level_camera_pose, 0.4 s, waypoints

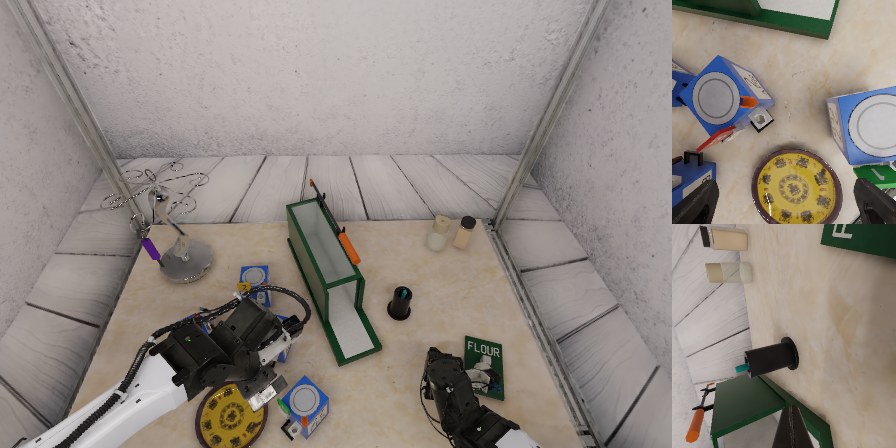R 236 776 352, 5 46 89, -4 89 -46, 0. L -128 698 290, 20 91 36, 60 17 -78, 93. Camera 863, 1 72 69, 100 -2 0
R559694338505546589496589454000 L468675322520591536560517422093

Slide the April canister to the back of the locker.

R559694338506546589495589454000 L464676336519577561597496474094
